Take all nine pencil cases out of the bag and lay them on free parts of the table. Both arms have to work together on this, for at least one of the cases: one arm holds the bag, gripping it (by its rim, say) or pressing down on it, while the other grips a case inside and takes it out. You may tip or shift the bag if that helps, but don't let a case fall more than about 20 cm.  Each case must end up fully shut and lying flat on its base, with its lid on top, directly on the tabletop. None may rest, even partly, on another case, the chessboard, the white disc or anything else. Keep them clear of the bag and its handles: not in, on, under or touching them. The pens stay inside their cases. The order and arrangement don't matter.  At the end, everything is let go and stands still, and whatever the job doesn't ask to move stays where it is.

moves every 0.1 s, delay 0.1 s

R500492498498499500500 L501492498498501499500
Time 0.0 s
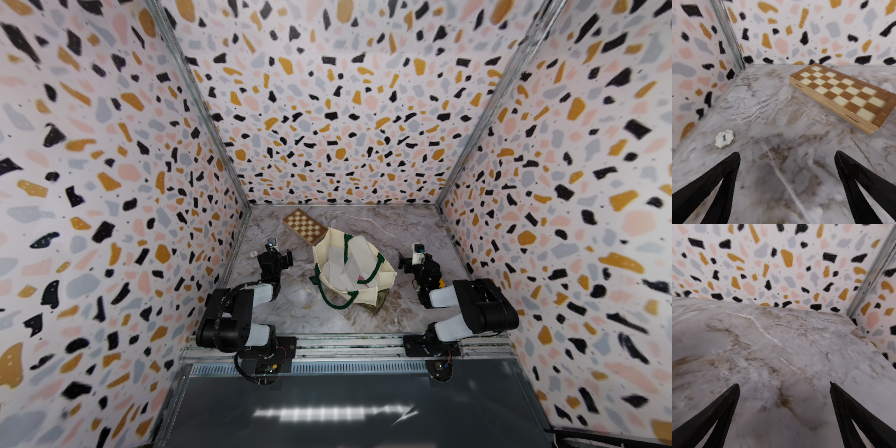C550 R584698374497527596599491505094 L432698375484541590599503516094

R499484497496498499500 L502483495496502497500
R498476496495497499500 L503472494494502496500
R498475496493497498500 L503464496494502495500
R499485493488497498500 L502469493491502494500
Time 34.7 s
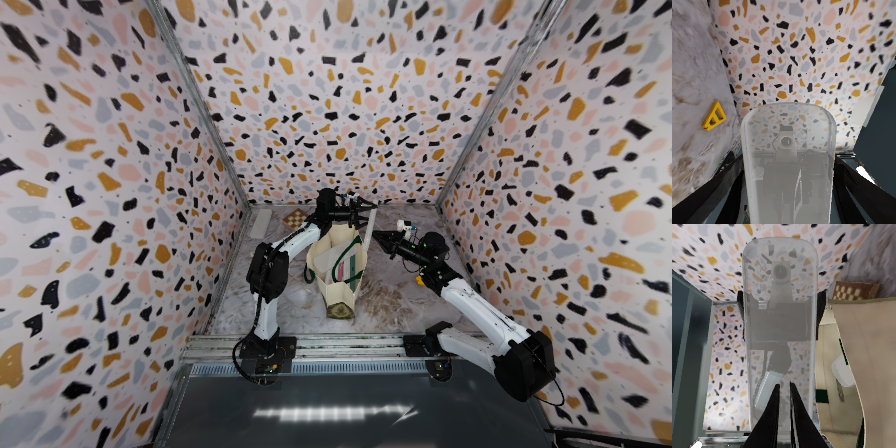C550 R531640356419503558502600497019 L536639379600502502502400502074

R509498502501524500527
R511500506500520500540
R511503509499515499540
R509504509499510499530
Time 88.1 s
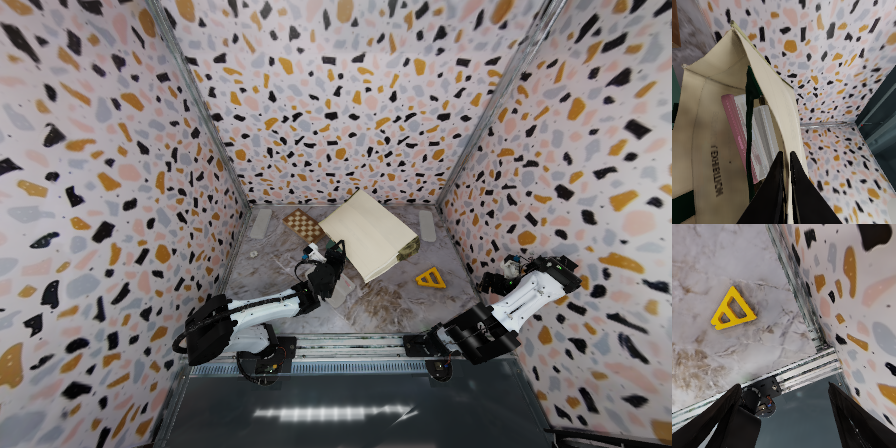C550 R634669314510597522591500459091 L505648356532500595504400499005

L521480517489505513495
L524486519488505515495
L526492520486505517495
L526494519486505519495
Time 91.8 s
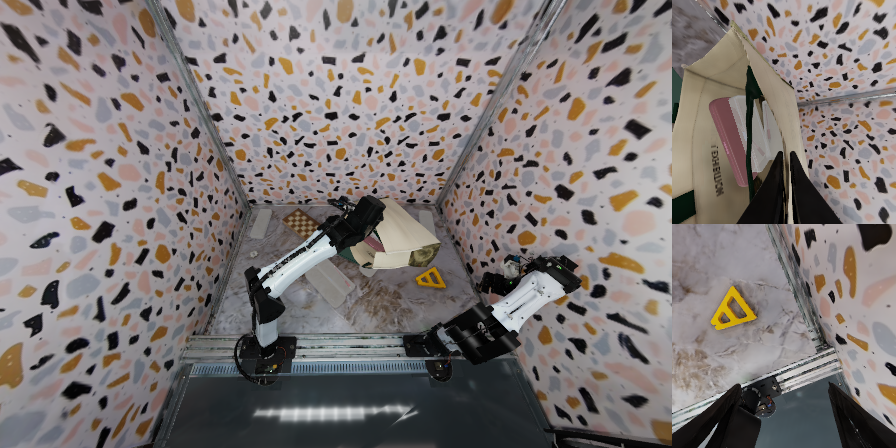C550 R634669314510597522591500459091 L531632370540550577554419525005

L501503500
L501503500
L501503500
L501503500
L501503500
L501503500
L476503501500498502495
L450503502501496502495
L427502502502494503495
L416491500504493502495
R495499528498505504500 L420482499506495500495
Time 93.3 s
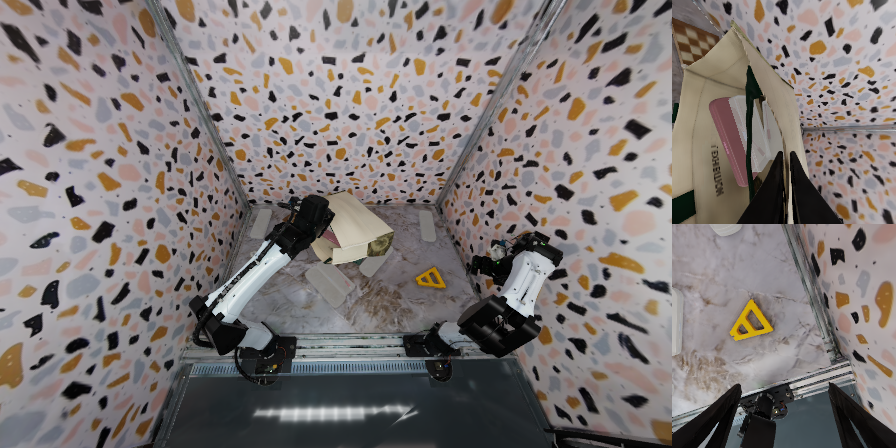C550 R629670332502598518591505459091 L487631374524547585551420530005

R460504565494524503500 L435502499501500503495
R452507560494523501500 L436501498502501503495
R449508556495523500500 L438501498502502503495
R443511548495522499500 L465502496501505502495
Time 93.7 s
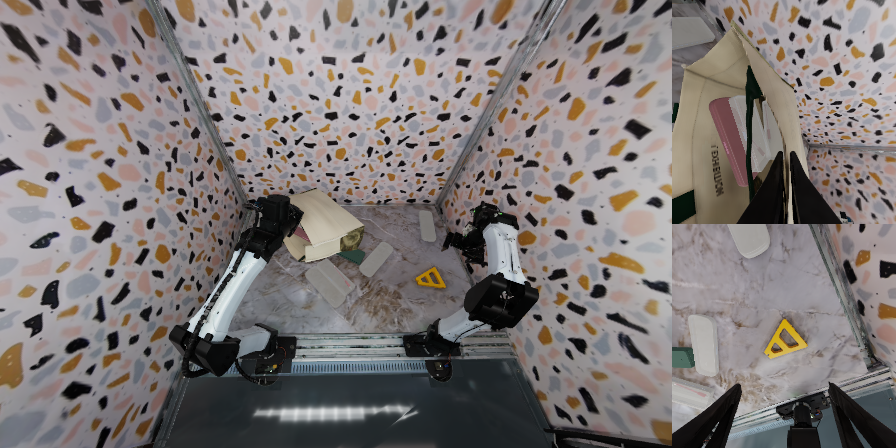C550 R613673355499599511585507448091 L460632375514546588550420534005

R440512544496521498500 L492502496501508501495
R435514537497520496500 L514503496500510500495
R432515532497520496500 L518504496499511498495
R429516525498519495500 L514502496500508499495
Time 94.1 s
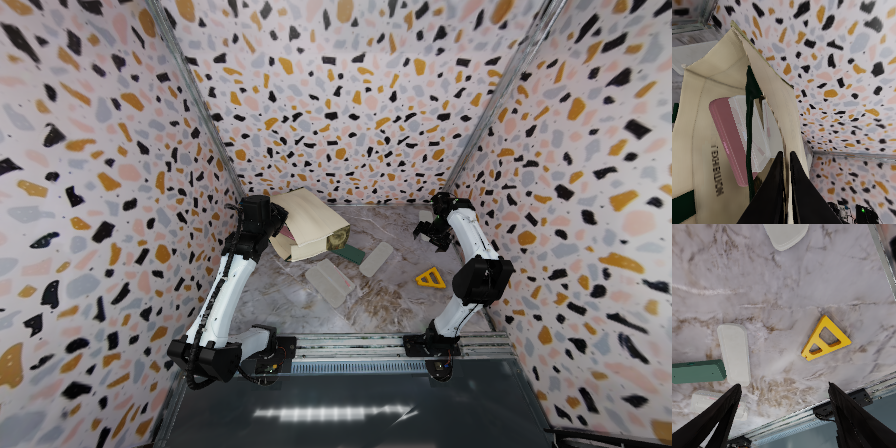C550 R590677369500600506578504437091 L451632375511546588551421534005

R429516520499519494500 L511502497500506499495
R428518511500518494500 L508502497500504499495
R428519506501518493500 L506500498500503499495
R455513502501515494500 L503499499
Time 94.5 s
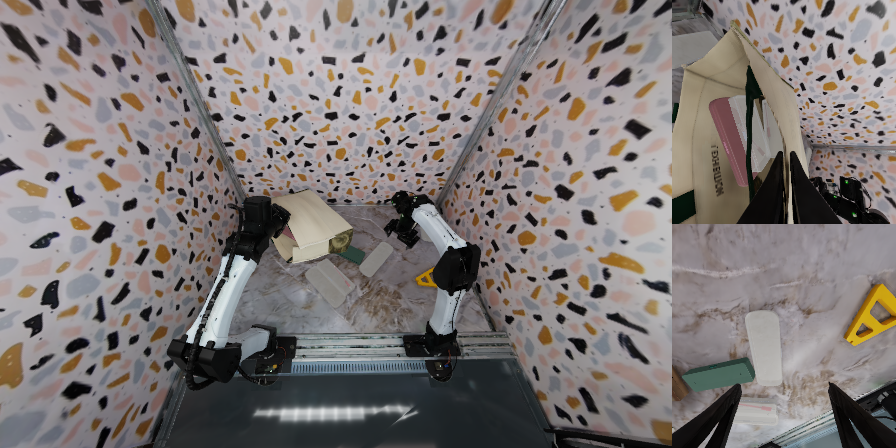C550 R563683375503600504571500429091 L454633375516546587552421532005

R481507503502512495500 L501498500
R503501503502509496500
R511499505502507496500
R509499504502504496500
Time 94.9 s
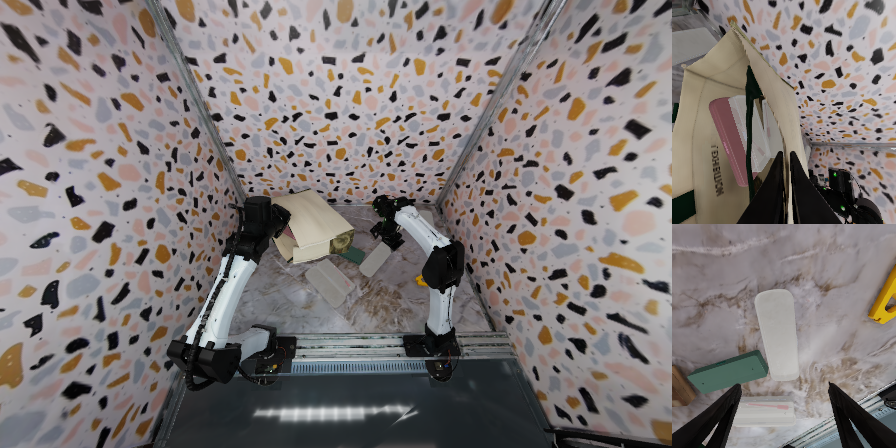C550 R553686375505600503565499424091 L454632375518546587552421531005

R508499504502503496500
R506499503501502497500
R504499502
R502500501
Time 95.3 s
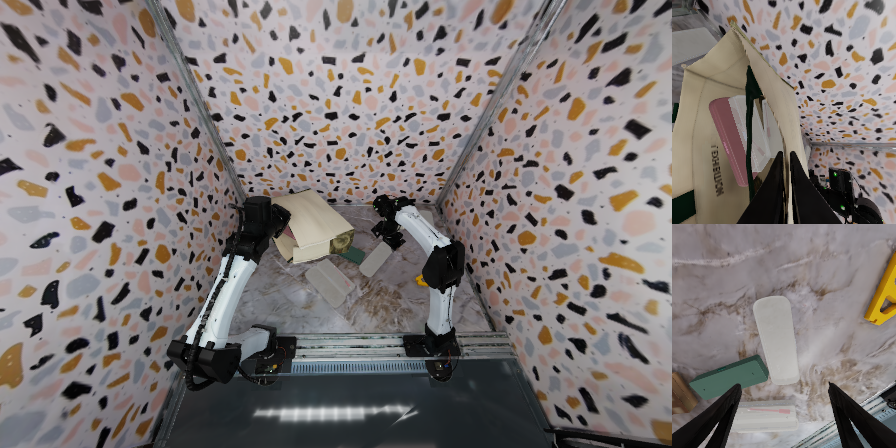C550 R554686376508600504563499422091 L454632375518546587552421531005

R501501500
hold
R500502499
R500502498
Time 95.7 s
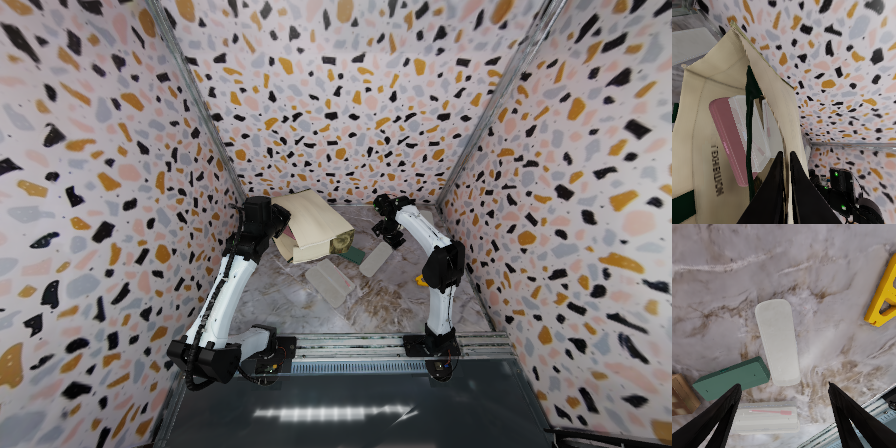C550 R555685376508599505562499422091 L454632375518546587552421531005

R500502498
R500501498
hold
hold
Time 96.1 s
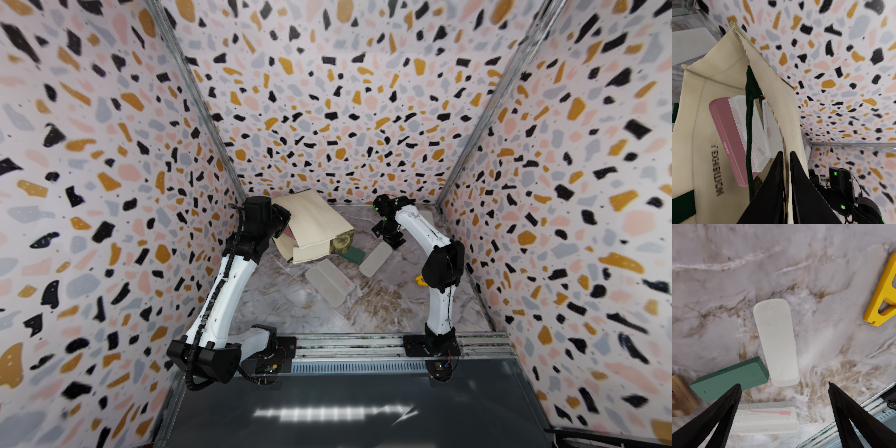C550 R555685376509600504562498422091 L454632375518546587552421531005

hold
R503513507497497504500
R507525515493494507500
R506525515493494508500
R504529519493492510500
R499527521494490513500
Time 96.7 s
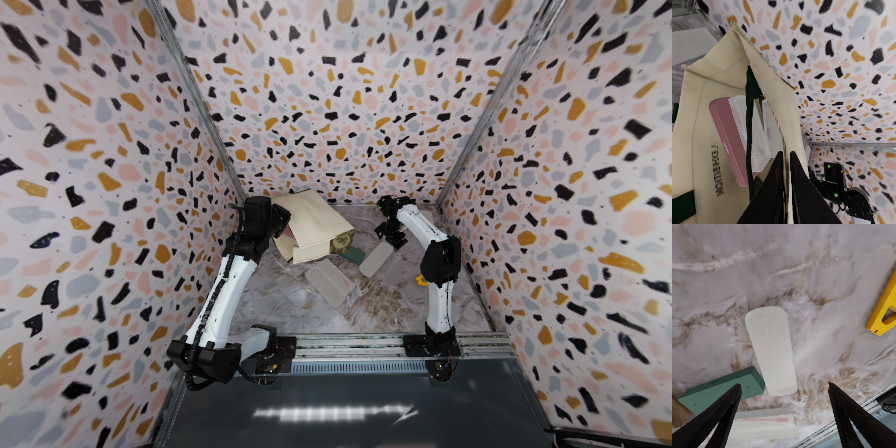C550 R560693379506600496563493423091 L454632375518546587552421531005

R496520519496491512500
R498525520495490513500
R500527519494490514500
R498521517495491512500
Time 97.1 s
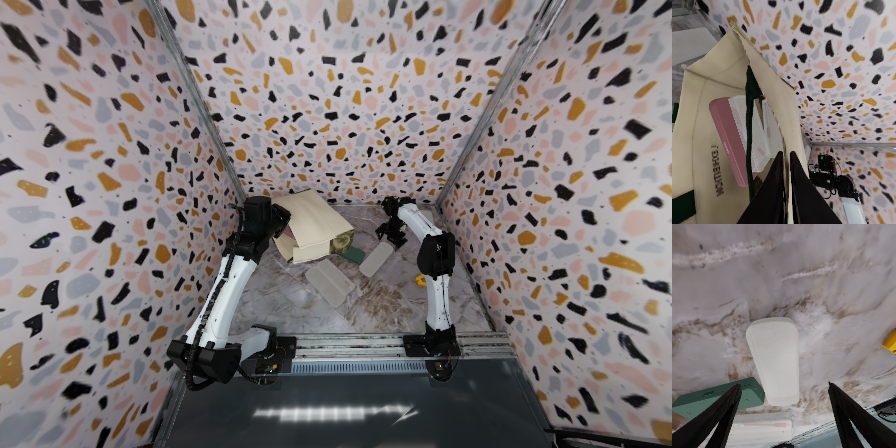C550 R561701385497599489569494428091 L454632375518546587552421531005

R497522507496493509500
R493520498497495506500
R492520497499496505500
R492521499500497504500
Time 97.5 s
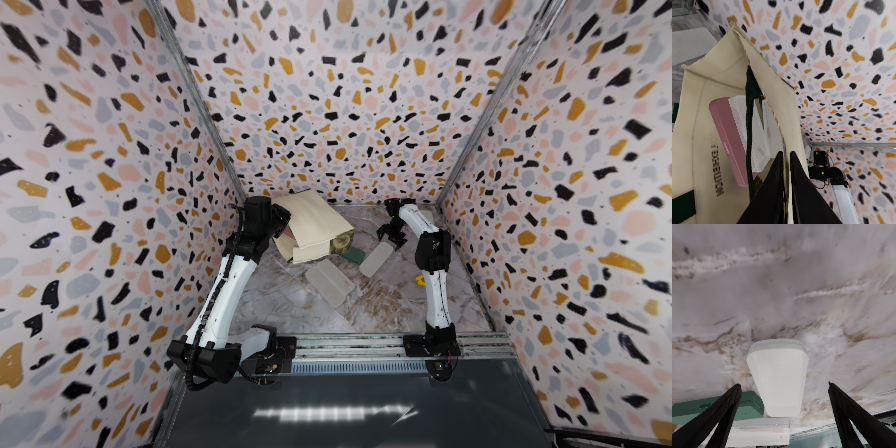C550 R563709388492598484572495431091 L454632375518546587552421531005

R492519502502498503500
R492514503502498503500
R493512503502498503500
R493511502501499503500
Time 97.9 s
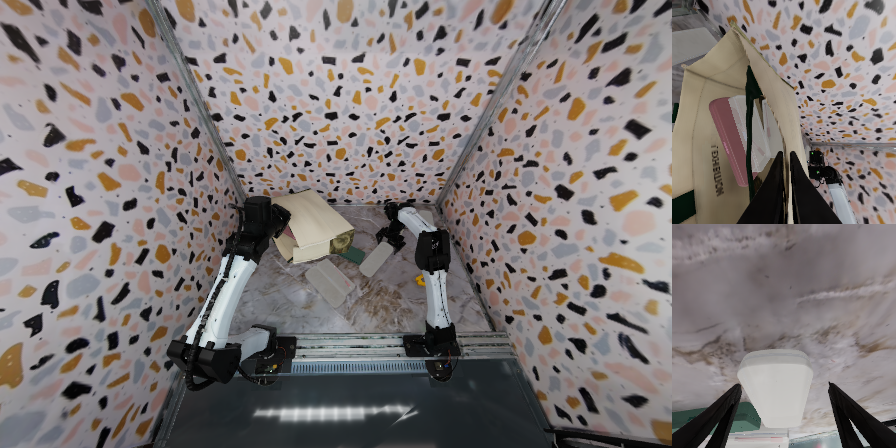C550 R563714388491598484573496431091 L454632375518546587552421531005

R493513500500499503500
R493514499
R494515499
R494515499
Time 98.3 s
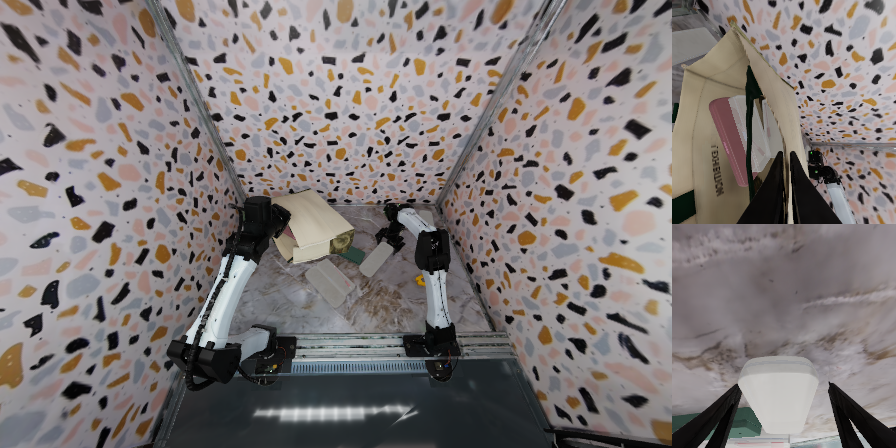C550 R563716388491598485573496431091 L454632375518546587552421531005

R493512499
R493509499
R493506499500499502495
R494505499500499502495
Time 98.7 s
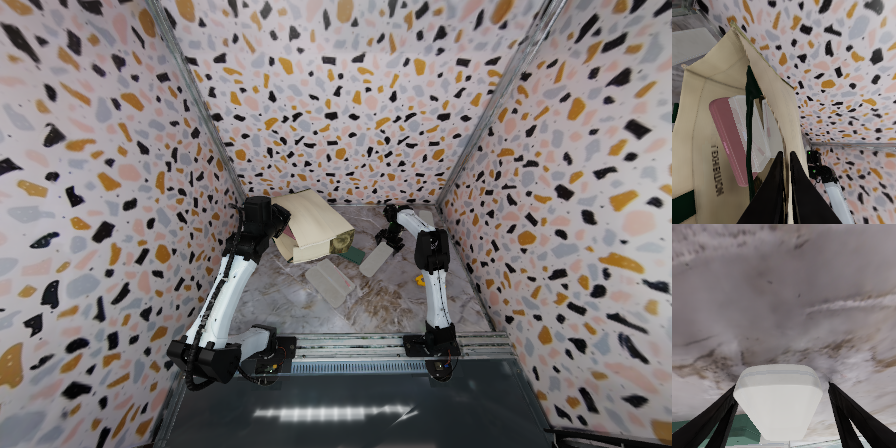C550 R563718388491598485573497431090 L454632375518546587552421531005

R494505498500499502494
R495504498500499502494
R495502499500499502494
R496501499500499501494
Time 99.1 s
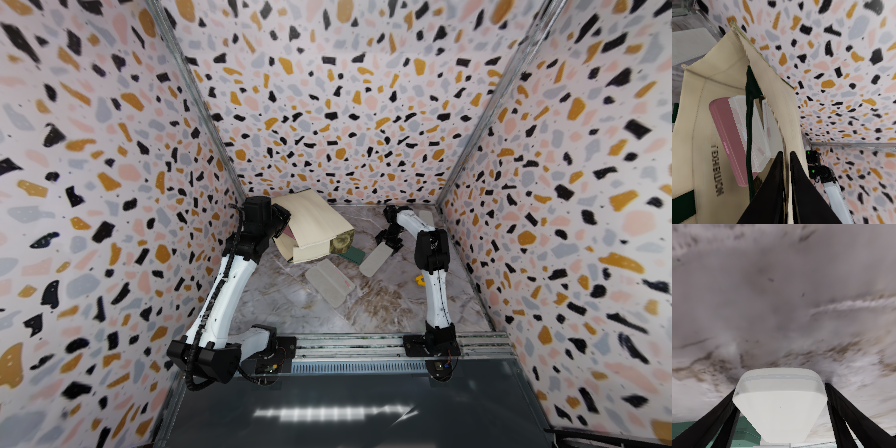C550 R562719388489598485573498431082 L454632375518546587552421531005

R497501498500499501494
R498501498499499500494
R499500497499499500494
R500500497499499499494
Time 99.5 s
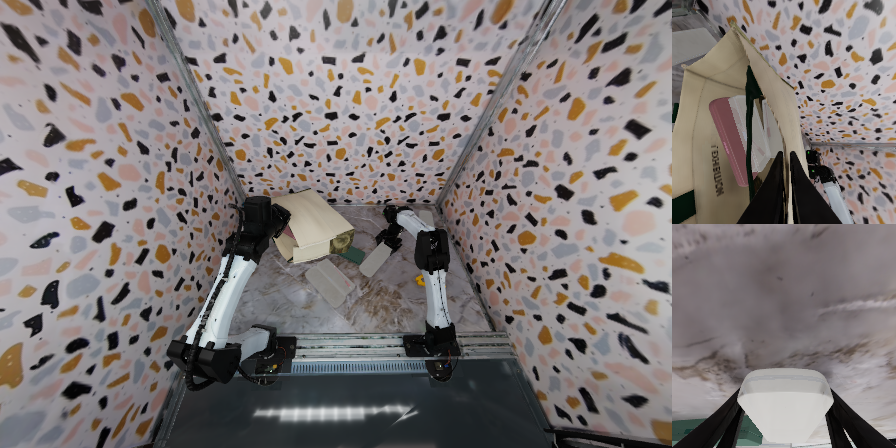C550 R562719389488598486573499432074 L454632375518546587552421531005

R500500497499499499495
R500500497499499499495
R500500497499499499507
R500500497
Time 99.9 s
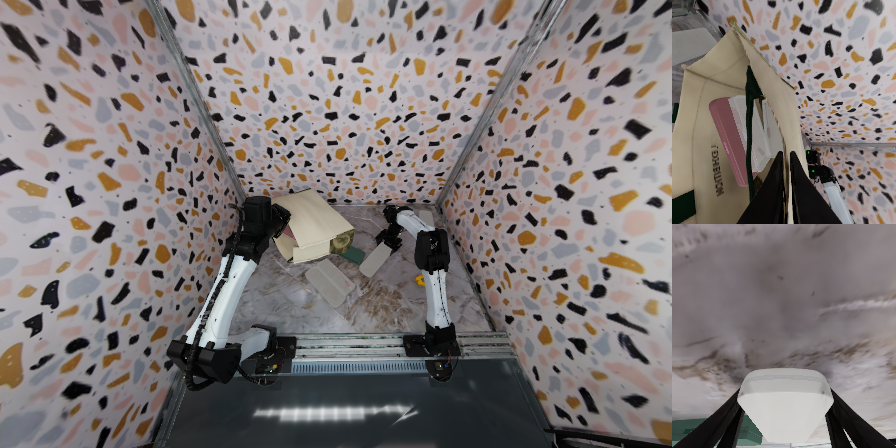C550 R562719389488598486573499432074 L454632375518546587552421531005

R500500497
R500500497
R500500497
R500500498
R500500498
R500500497
R500485497
R500470498
R499454500501499499500
R500442506504499498500
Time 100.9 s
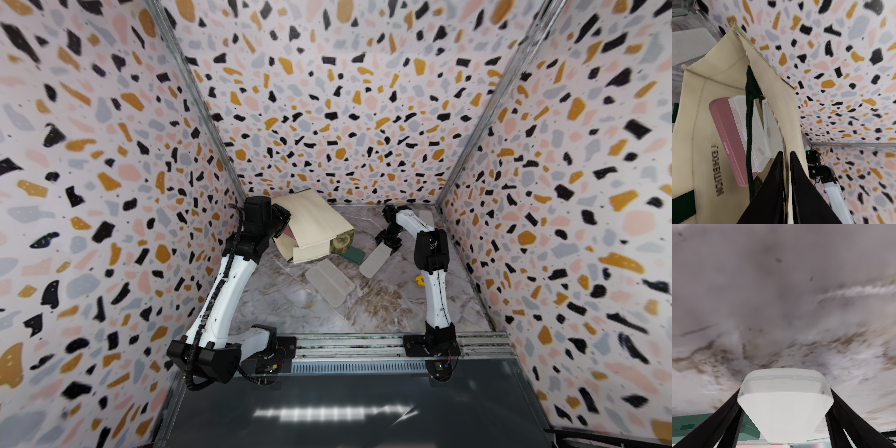C550 R561716387489598484574498433074 L454632375518546587552421531005

R496439514513496494500
R491437520521492489500
R486436526527489486500
R484428533533487485500
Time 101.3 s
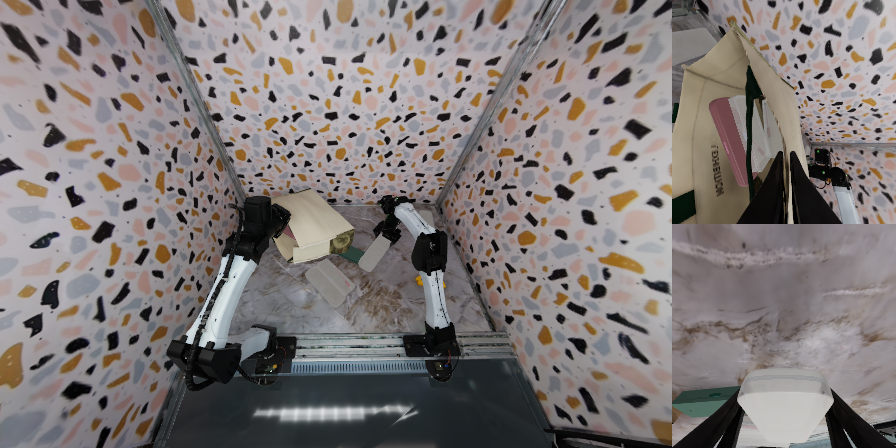C550 R557704392495600494578500438074 L454632375518546587552421531005

R487421539538488485500
R491419542540488485500
R492419546541489486500
R490419549543489486500
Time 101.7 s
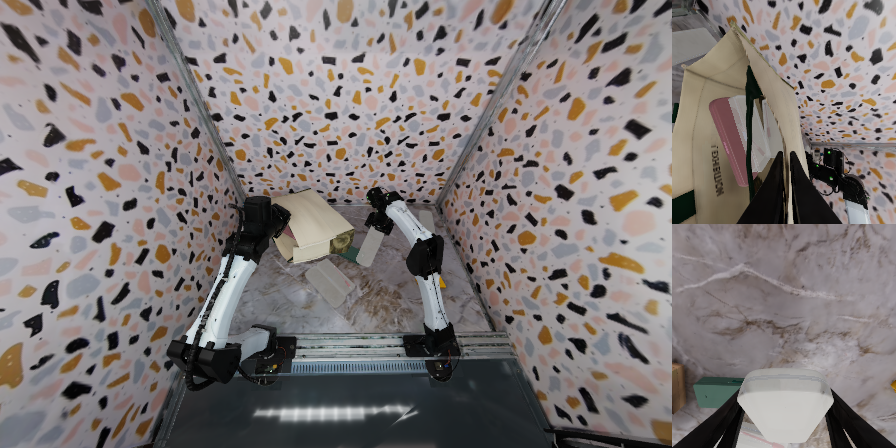C550 R549690399508598520588502453074 L454632375518546587552421531005

R489421549543489488500
R488421549544489489500
R489427546543490492500
R490431545542492494500
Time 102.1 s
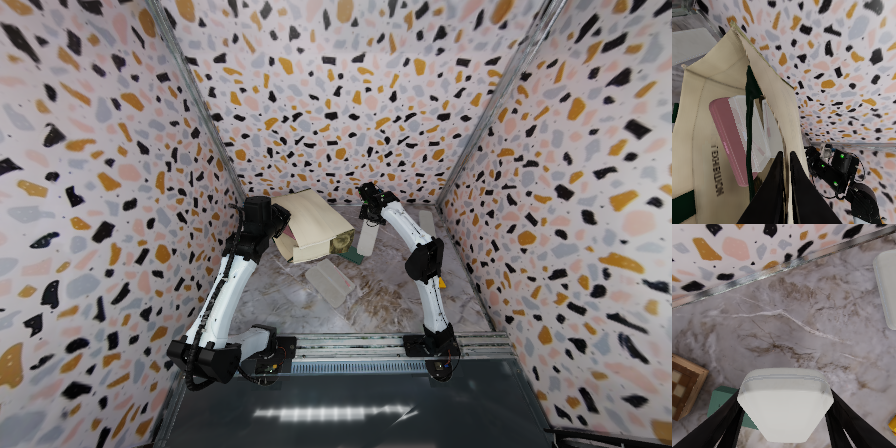C550 R542678409515585550595501470074 L454632375518546587552421531005

R490434544540493497500
R488433544540493499500
R488432541540493501500
R488431538539494502500
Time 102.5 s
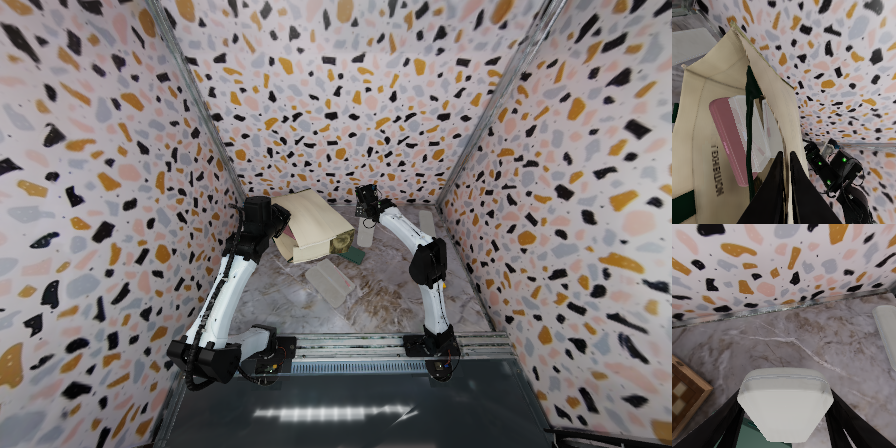C550 R538675417513570570598499483074 L454632375518546587552421531005

R487430537540494504500
R487428536540494505500
R487429534540493506500
R487426532540493507500
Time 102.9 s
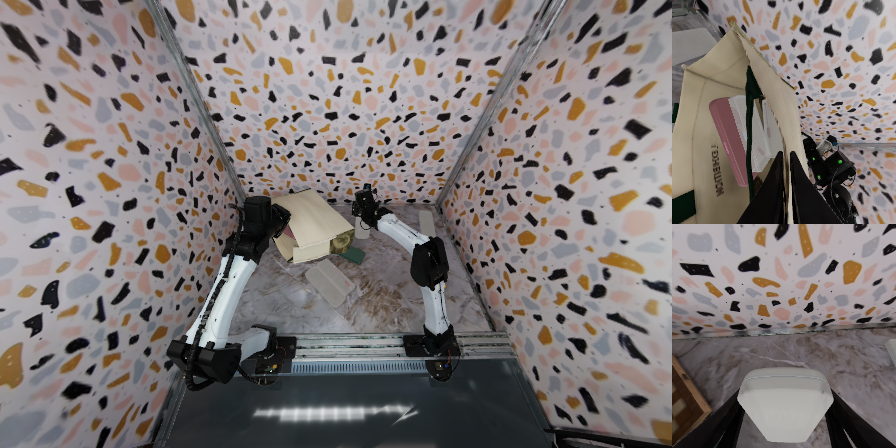C550 R533674425507553584600498493074 L454632375518546587552421531005

R485426532541492507500
R484429532541491507500
R483436533541490506500
R483447534540489505500
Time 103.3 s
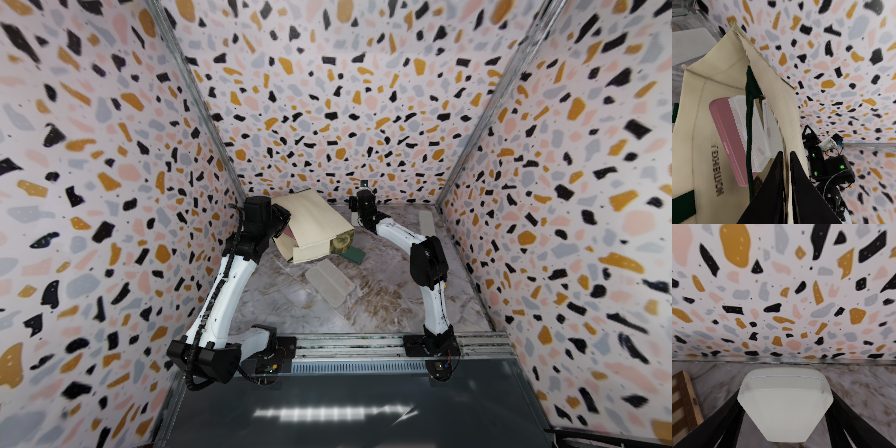C550 R528665433497528596600500503074 L454632375518546587552421531005

R485463532538489504500
R487468529538489505500
R497479521532493506500
R505486512527496508500
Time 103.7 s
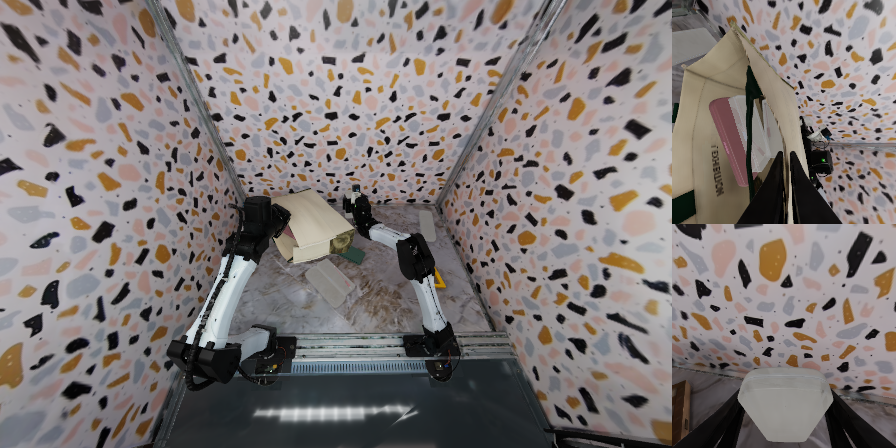C550 R519672442485509598599495516074 L454632375518546587552421531005

R509487505523499509500
R510496502518500508500
R511507502514500507500
R511518503510500505500
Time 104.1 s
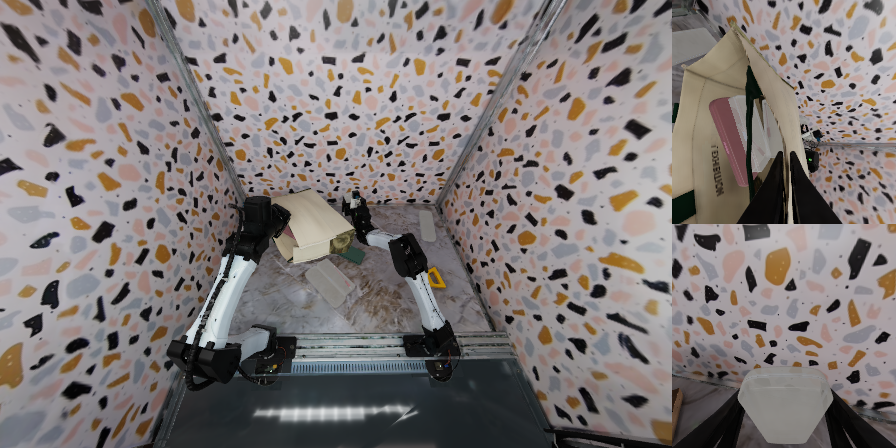C550 R518676443482493598598497518074 L454632375518546587552421531005

R511517503506501503500
R511515505
R514523489498501500500
R517531472496501500500
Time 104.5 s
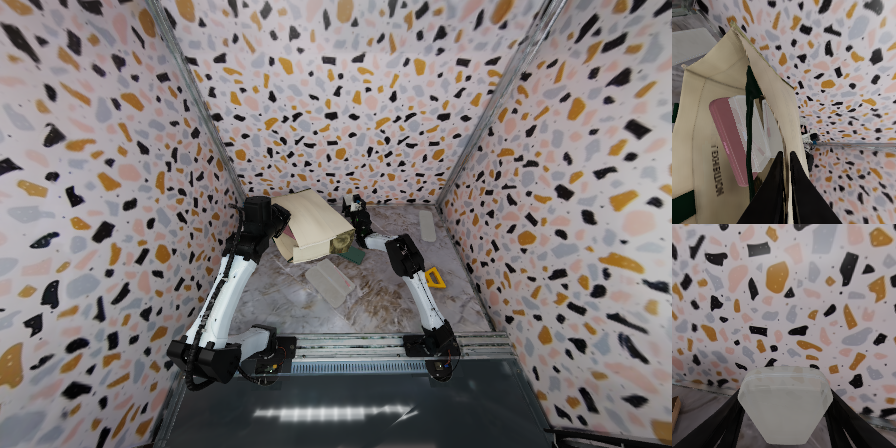C550 R519677442482483597598499518074 L454632375518546587552421531005

R519540459491501499500
R518545457486501497500
R514542466479502496500
R512529475475503497500
